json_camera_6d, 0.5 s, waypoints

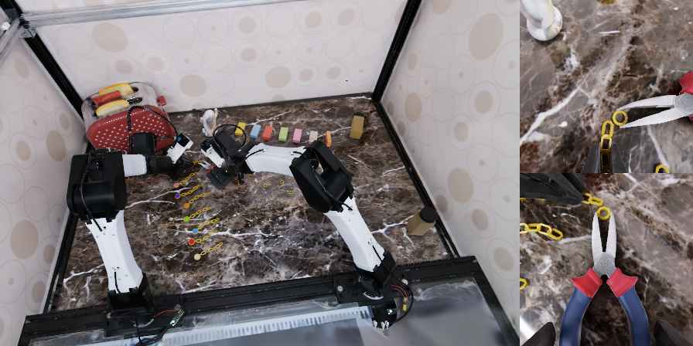R -131 2 1016, -40 19 89, 64 -64 42, 77. L -249 -33 1058, 59 -6 81, 67 60 -44, 9. Camera 859, -2 -57 -82
{"right": {"position": [-0.131, 0.002, 1.016], "rotation": [-0.653, -0.745, -0.138, 0.640, -0.640, 0.425], "gripper": 0.077}, "left": {"position": [-0.249, -0.033, 1.058], "rotation": [0.462, -0.794, -0.395, 0.666, 0.605, -0.436], "gripper": 0.009}}

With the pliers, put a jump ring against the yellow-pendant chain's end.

{"right": {"position": [-0.136, -0.027, 0.980], "rotation": [-0.616, -0.758, -0.215, 0.640, -0.641, 0.424], "gripper": 0.026}, "left": {"position": [-0.249, -0.034, 1.059], "rotation": [0.464, -0.793, -0.395, 0.668, 0.606, -0.433], "gripper": 0.004}}
